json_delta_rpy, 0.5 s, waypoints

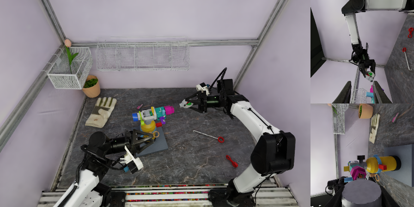R 378 -112 283, 19 94 -29, 4 -30 -95, 53. L 164 80 327, 15 -98 9, -9 -10 -99, 32. Camera -110 67 878, 63 -2 -77, -2 -100 0

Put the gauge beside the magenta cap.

{"right": {"position": {"x": -5.7, "y": 17.3, "z": -19.6}, "rotation": {"roll": 10.3, "pitch": 29.1, "yaw": 3.8}, "grip": 0.13}, "left": {"position": {"x": 0.0, "y": 0.0, "z": -0.1}, "rotation": {"roll": 0.1, "pitch": 0.2, "yaw": 0.0}}}
